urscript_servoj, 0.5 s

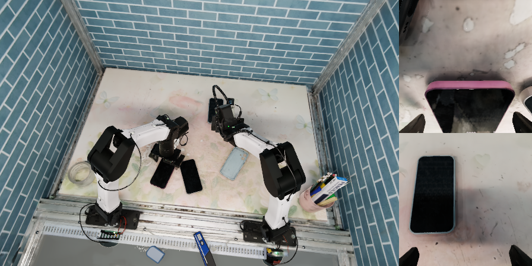R joints 30 110 70 -10 21 22, 449 -115 72, 69 -2 -72, 0 -100 2, 93. L joints -33 111 73 -64 4 -17, 239 130 22, -21 5 -98, -27 -96 1, 93. Camera -128 -24 988, 48 3 -88, 10 -100 2
servoj([0.5287, 1.9193, 1.2218, -0.1777, 0.3656, 0.3842]) # right
rq_move(3) # right
servoj([-0.5778, 1.9423, 1.2824, -1.1120, 0.0750, -0.3051]) # left
rq_move(3) # left

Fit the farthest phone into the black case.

rq_move(0) # right
servoj([-0.5825, 1.9495, 1.2594, -1.1043, 0.0776, -0.3120]) # left
rq_move(1) # left
